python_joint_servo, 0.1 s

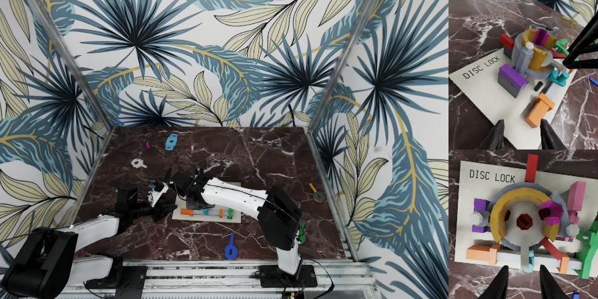R joints 59 108 86 -56 18 52, 247 10 101, 34 0 -94, 8 -100 2, 35. L joints -11 74 17 16 44 13, 250 134 70, 38 -79 -48, -78 -55 28, 38. Camera -113 -65 890, 62 -1 -79, -1 -100 1
right.servo_j([1.030, 1.889, 1.496, -0.986, 0.317, 0.909])
right.gripper.move(0.035)
left.servo_j([-0.197, 1.284, 0.296, 0.273, 0.761, 0.234])
left.gripper.move(0.038)

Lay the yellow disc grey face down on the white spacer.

right.servo_j([0.942, 1.835, 1.661, -1.215, 0.336, 0.719])
